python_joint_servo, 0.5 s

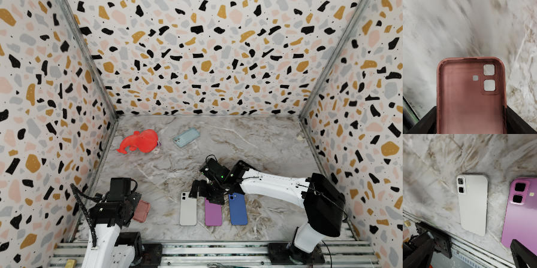R joints 57 98 67 -32 -14 63, 186 55 102, 4 49 -87, -4 -87 -50, 93. L joints 2 35 33 -64 -9 -69, 149 334 110, 40 15 -90, 88 -33 34, 74. Camera -136 61 893, 64 -1 -77, -1 -100 1
right.servo_j([0.992, 1.709, 1.165, -0.566, -0.247, 1.105])
right.gripper.move(0.093)
left.servo_j([0.028, 0.608, 0.574, -1.111, -0.149, -1.204])
left.gripper.move(0.074)

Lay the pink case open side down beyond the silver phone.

right.servo_j([0.858, 1.536, 0.999, -0.363, -0.411, 1.040])
right.gripper.move(0.094)
left.servo_j([-0.373, 0.591, 0.592, -0.947, -0.173, -1.525])
left.gripper.move(0.064)
